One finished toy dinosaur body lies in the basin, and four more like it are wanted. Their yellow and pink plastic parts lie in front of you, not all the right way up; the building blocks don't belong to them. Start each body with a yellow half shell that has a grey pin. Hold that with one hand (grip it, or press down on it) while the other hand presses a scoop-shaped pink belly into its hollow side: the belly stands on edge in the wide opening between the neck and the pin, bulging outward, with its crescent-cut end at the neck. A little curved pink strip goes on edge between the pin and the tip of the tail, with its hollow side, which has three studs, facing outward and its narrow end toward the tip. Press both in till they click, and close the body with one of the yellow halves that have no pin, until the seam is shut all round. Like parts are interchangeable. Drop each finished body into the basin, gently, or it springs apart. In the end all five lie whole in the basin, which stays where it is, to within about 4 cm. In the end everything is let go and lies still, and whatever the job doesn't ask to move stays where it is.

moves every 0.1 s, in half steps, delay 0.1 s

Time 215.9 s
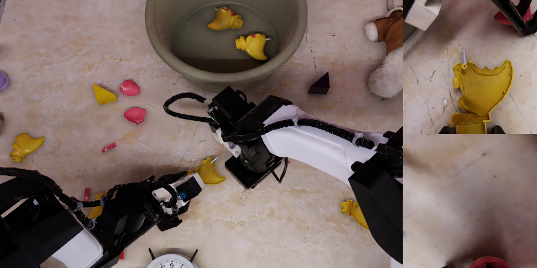C567 R517708316501600499575500566028 L485705312561550561550536421032

R500496502500500500494 L500500500500500500494
R500494502500500500494 L500500500500500500494
R500492502500500500494 L500500500500500500494
R500492502500500500494 L500500500500500500494
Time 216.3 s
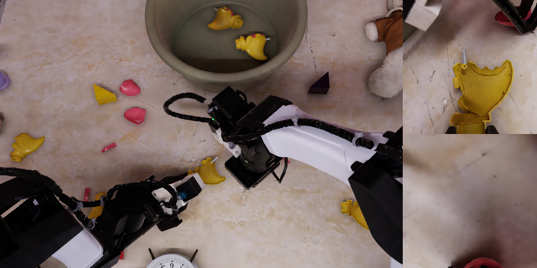C567 R517708316501600499575500566020 L485705312561550561550536421024

R500490502500502500494 L500500500500500500494
R500488502502502500494 L500500500500500500495
R500488502502502500495 L500500500500500500495
R500484502502502500495 L500500500500500500507
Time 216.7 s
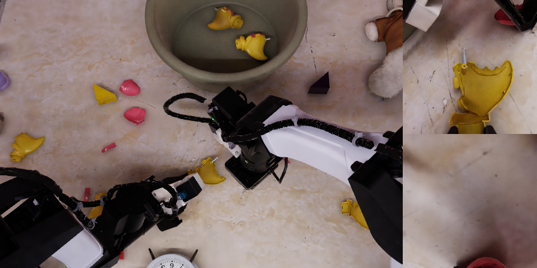C567 R518708316501600499575500566012 L485705312561550561550536421022

R500482502502502500495
R500474502502502500495
R500468502502502500495
R500468502502502500507
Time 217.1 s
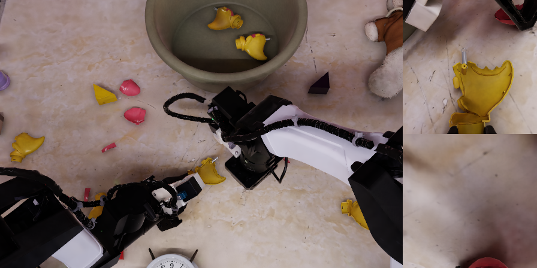C567 R518708315502600499575500566010 L485705312561550561550536421022

R499470504
R496472507
R496472507
R494472510505502503500
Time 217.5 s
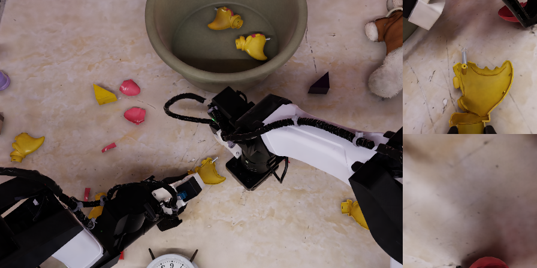C567 R518707315503600497575500566010 L485705312561550561550536421022

R496476509505502503500
R498480507
R499488504
R500496502
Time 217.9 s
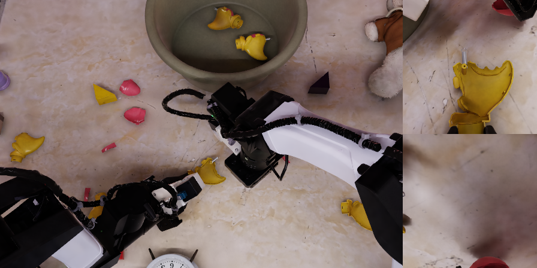C567 R517704316502600499575499566010 L485705312561550561550536421022

hold
hold
hold
R500478494500500502505
R501456487
